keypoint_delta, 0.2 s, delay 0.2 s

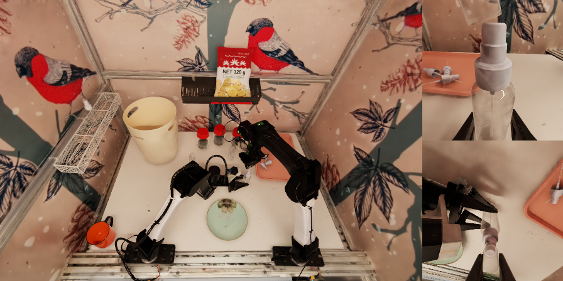R 201 749 497, 1 100 -3, 88 0 47, 16. L 201 870 484, 100 5 5, 5 1 -100, 36. Camera 916, 2 75 66, 100 -3 0

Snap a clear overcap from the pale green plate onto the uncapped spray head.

R502497497512500512485499498 L500500500499500522501500478
